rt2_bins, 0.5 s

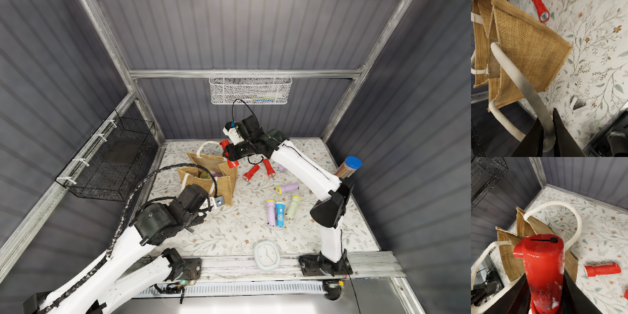R 388 85 281, 38 60 -70, 61 -73 -30, 35. L 189 201 216, 57 -8 -82, -80 -28 -53, 10. Camera -51 61 796, 63 -1 -78, -2 -100 0

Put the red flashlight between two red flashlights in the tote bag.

0 115 180 118 112 88 177 255 128 128 128 128 128 128 255
